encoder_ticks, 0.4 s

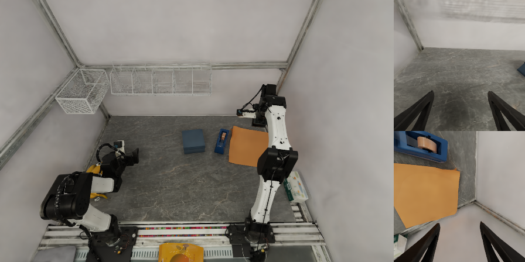R joints -9 120 130 -70 -1 -92, 499 -385 235, 49 -7 -87, 86 -13 49, 72. L joints 3 90 20 53 5 0, 392 312 98, 95 -3 -30, -2 -100 4, 92. Camera -120 -57 873, 64 -1 -77, -1 -100 0
1940,3412,3528,1247,2040,1007,72,2088,3073,2279,2646,2100,2044,92

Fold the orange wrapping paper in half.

1940,3400,3514,1219,2043,1005,74,2088,3073,2279,2646,2100,2044,92
